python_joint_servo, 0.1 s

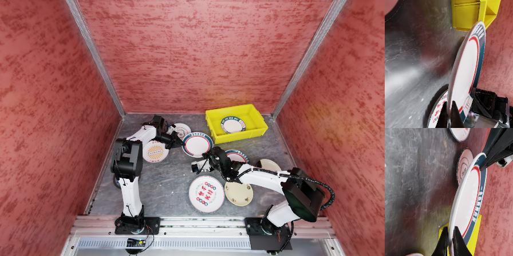R joints 48 89 47 6 13 -76, 318 -15 122, 70 42 -58, 53 25 81, 6. L joints -8 116 85 -45 57 -18, 389 106 119, 0 -85 -53, 4 -53 85, 5. Camera -121 59 889, 64 -1 -77, 0 -100 1
right.servo_j([0.837, 1.553, 0.821, 0.100, 0.229, -1.319])
right.gripper.move(0.006)
left.servo_j([-0.134, 2.024, 1.479, -0.793, 1.000, -0.317])
left.gripper.move(0.005)

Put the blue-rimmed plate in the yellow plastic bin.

right.servo_j([0.840, 1.552, 0.827, 0.080, 0.230, -1.335])
right.gripper.move(0.000)
left.servo_j([-0.131, 2.023, 1.478, -0.800, 1.002, -0.315])
left.gripper.move(0.022)
